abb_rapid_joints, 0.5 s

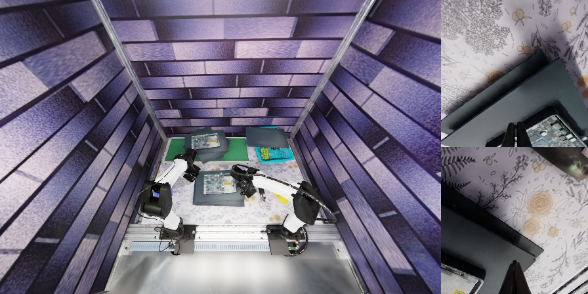R joints 49 96 69 -64 5 103, 202 -95 91, 6 -6 -100, -82 -58 -1, 2. L joints -11 94 68 -60 8 -67, 296 226 97, 5 -14 -99, 82 -56 12, 5. Camera -99 47 920, 63 1 -78, 0 -100 -2
T_ROB_R: MoveAbsJ [49.5,95.9,68.9,-63.7,4.9,103.3], vmax, fine, tool0;
T_ROB_R: g_MoveTo 2.0;
T_ROB_L: MoveAbsJ [-10.9,94.5,68.4,-60.0,7.9,-66.6], vmax, fine, tool0;
T_ROB_L: g_MoveTo 5.1;

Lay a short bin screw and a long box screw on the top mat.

T_ROB_R: MoveAbsJ [51.5,100.8,69.6,-60.0,5.8,105.7], vmax, fine, tool0;
T_ROB_R: g_MoveTo 0.0;
T_ROB_L: MoveAbsJ [-13.4,97.3,64.9,-53.2,8.7,-70.0], vmax, fine, tool0;
T_ROB_L: g_MoveTo 0.0;
